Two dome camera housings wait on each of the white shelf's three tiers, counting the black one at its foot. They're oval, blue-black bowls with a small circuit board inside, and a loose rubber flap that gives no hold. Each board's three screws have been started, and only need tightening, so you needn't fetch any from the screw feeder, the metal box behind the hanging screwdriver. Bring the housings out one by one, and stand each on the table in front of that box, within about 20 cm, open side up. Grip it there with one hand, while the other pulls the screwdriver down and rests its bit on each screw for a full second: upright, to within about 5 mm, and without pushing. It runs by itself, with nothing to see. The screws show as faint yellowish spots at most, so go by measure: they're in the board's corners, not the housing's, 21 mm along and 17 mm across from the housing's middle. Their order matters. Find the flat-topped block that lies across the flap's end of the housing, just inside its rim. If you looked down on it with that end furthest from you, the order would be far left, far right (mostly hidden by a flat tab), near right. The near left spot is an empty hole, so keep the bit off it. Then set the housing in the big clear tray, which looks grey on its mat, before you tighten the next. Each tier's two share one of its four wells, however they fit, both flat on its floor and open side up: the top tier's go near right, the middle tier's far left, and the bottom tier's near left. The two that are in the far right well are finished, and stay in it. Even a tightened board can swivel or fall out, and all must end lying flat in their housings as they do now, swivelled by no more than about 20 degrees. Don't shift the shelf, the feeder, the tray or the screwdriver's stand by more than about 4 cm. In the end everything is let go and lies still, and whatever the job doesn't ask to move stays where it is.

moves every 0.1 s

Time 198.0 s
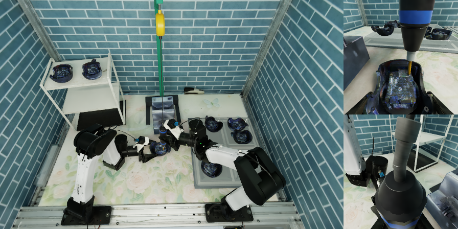C551 R489679363410525536537500593032 L485716364597515520520501402076

R484468506513500508490 L500502499
R478475502510500507490 L500502499
R477482501507500506490 L499502499
R480490501504501504490 L499502499
R485496502502501503490 L500502499
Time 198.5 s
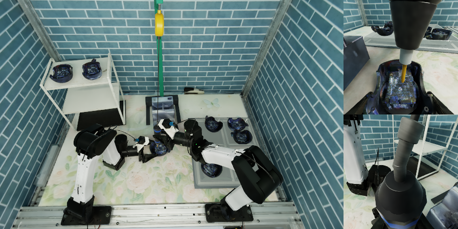C551 R482675362409521536536496593032 L485716364597515520520501402076

R488497502502501502490 L500502499
R490499501502501502490 L499502499
R490499500501500502490 L500502499
R491499500 L500502499
R493500501501500501490 L500502499
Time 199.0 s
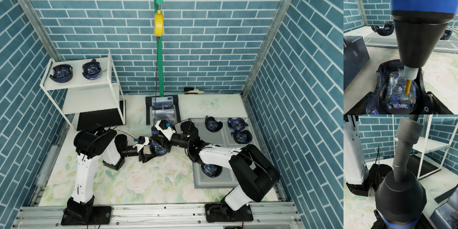C551 R480677361410522536537498593032 L485716364597515520520501402076

R495500501501500500490 L500502499
R496499502 L499502499
R496499501 L499502499
R496498501 L500502499
R496497501 L500502499
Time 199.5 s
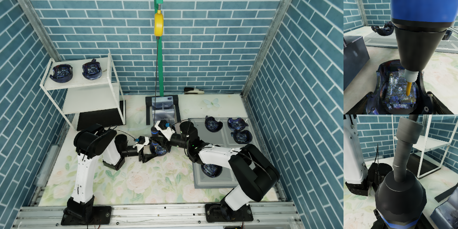C551 R479678361410523537537498593032 L485716364597515520520501402076

R496497501 L500502499
R496497501 L500502499
R496497501 L500502499
R497497501 L499502499
R498496501 L500502499
R499496501 L500502499
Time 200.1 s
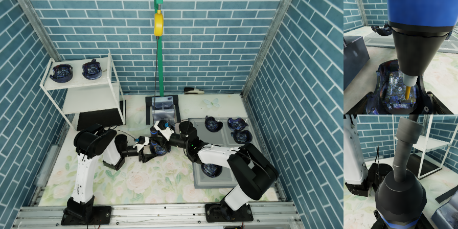C551 R479678361410523536537498593032 L485716364597515520520501402076

R499497501 L500502499
R500498500 L499502499
R500499500 L500502499
L499502499
L499502499
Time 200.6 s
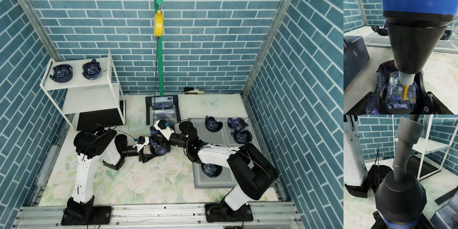C551 R478677362409522536537497593032 L485716364597515520520501402076

L500502499
L500502499
R500502499 L500502499
R500503498498500499490 L499502499
R500503498 L499502499
R500503498 L500502499
R501506498 L500502499
R502509498496500498490 L499502499
R502511497495500497490 L500502499
R503514497494501496490 L500502499
R503513497494501496490 L499502499
R503511497495500497490 L499502499
R502509498496500497490 L500502499
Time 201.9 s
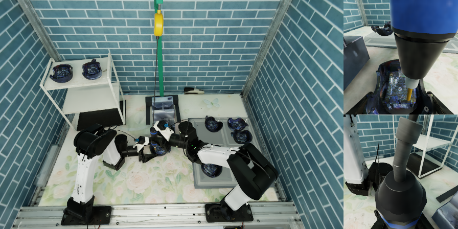C551 R478679361410524536537498593032 L485716364597515520520501402076

R502508498497500498490 L500502499
R502507498497500498490 L500502499
R502506498497500498490 L499502499
R502506498497500499490 L499502499
R501504499 L500502499
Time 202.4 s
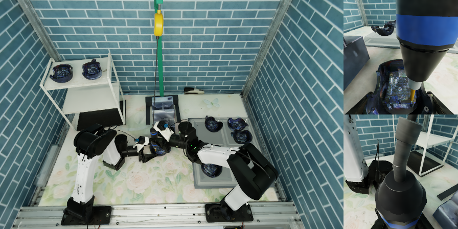C551 R479680361410526535537499593032 L485716364597515520520501402076

R501503499 L500502499
R501502499 L499502499
R501502499 L500502499
R501502499 L500502499
R501502499 L499502499
R501502499 L499502499
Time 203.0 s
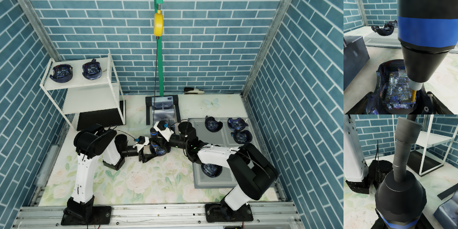C551 R479680361410526535537500593032 L485716364597515520520501402076

R501502499 L499502499
L500502499
L500502499
L500502499
L499502499
R499491502504500503490 L499502499
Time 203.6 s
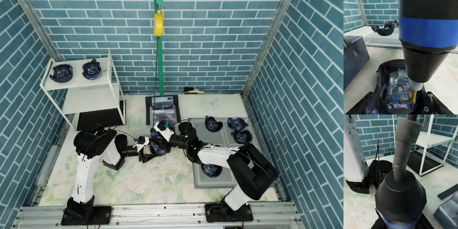C551 R479680361410526535537500593032 L485716364597515520520501402076

R497481504508500506490
R497469505508500506490 L500502499
R498458507508500506490 L499502499
R502450517506501504490 L500502499
R506441526505500503490 L500502499
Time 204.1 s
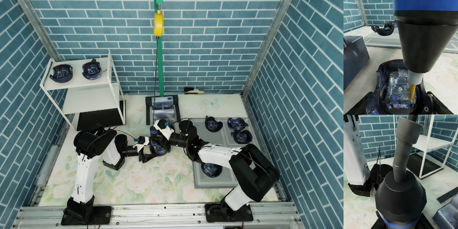C551 R479675362409524535536500593032 L485716364597515520520501402076

R510440532503501501490 L499502499
R513446533 L499502499
R513453532502499499490 L499502499
R513458532502498498490 L500502499
R508468523502498499490
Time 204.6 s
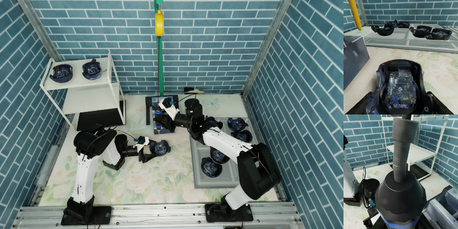C551 R484659376410525536538500593032 L485716364597515520520501402076

R508473524501498498490 L500501499
R510475526
R510472530501499498490 L499500499
R510472528
R508475522502500499490
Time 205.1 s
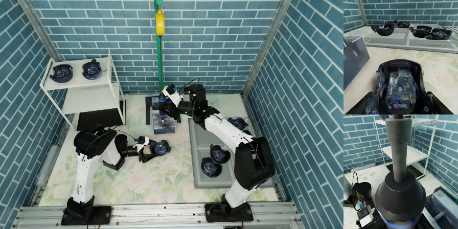C551 R488653386411528535537503593032 L485716364597515520520501402076

R504481513503499499490
R502485508503499499490
R501487504504500500528 L500500499499500501515
R501487505504500500528 L500500499499500501515
R501486506505500501519 L500499500500500501511
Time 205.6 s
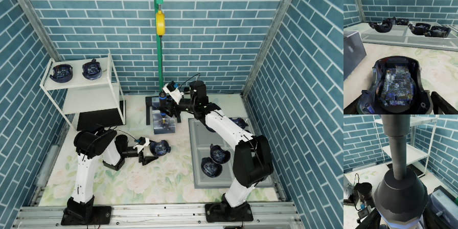C551 R488652387411530533536504593059 L485718363597517519519499402089

R500485506506501501500 L500494504
R501486506506501501500 L500493504
R500490504504501501500 L500494504
R512493499503501501533 L489492502
R523497494502501501533 L478490500
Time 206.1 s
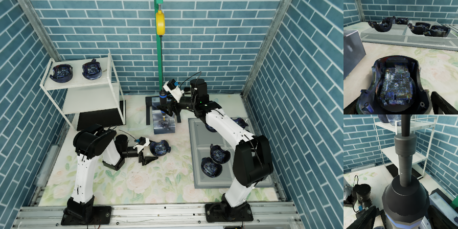C551 R490650389411529534536501593083 L484718362597518519520497402089

R530503486501499498517 L468483496502498498500
R531508476499497495500 L462476496503498498500
R526509470499495493500 L464470496505500498500
R514519467496492488500 L470460502509495498500
R503529467493491484500 L474456505510490498500
